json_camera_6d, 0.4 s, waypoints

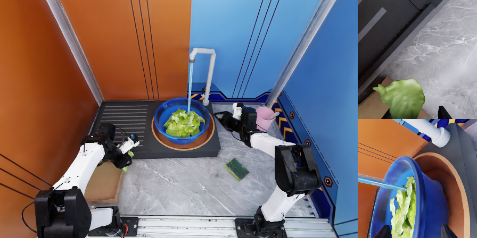R 210 -8 914, -57 -33 76, 58 50 65, 51. L -245 193 808, 23 45 86, 72 52 -46, 43. Camera 860, 0 -65 -76
{"right": {"position": [0.210, -0.008, 0.914], "rotation": [0.587, -0.804, 0.094, 0.578, 0.497, 0.648], "gripper": 0.051}, "left": {"position": [-0.245, 0.193, 0.808], "rotation": [0.656, -0.727, 0.204, 0.718, 0.518, -0.465], "gripper": 0.043}}

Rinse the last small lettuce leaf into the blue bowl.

{"right": {"position": [0.209, -0.008, 0.914], "rotation": [0.586, -0.805, 0.096, 0.577, 0.497, 0.648], "gripper": 0.051}, "left": {"position": [-0.206, 0.140, 0.820], "rotation": [0.594, -0.787, 0.167, 0.760, 0.482, -0.436], "gripper": 0.041}}
